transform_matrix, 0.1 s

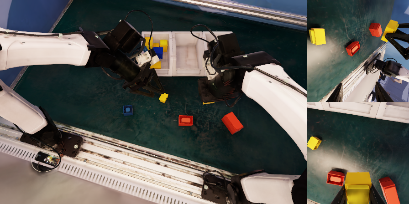R 257 -155 120, 23 13 -96, 43 -90 -2, 31. L 215 7 130, -9 -77 -63, 0 -63 78, 48. Camera -87 -78 699, 42 13 -90, 28 -96 -1
right matrix: 0.874 0.425 0.234 0.257 0.404 -0.905 0.134 -0.155 0.269 -0.022 -0.963 0.120; gripper: 0.031
left matrix: 0.996 0.000 -0.088 0.215 -0.068 -0.631 -0.773 0.007 -0.056 0.776 -0.629 0.130; gripper: 0.048

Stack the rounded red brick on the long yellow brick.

right matrix: 0.792 0.574 0.207 0.253 0.571 -0.817 0.080 -0.195 0.215 0.055 -0.975 0.114; gripper: 0.000
left matrix: 0.976 -0.219 0.002 0.223 -0.141 -0.635 -0.759 -0.005 0.168 0.740 -0.651 0.128
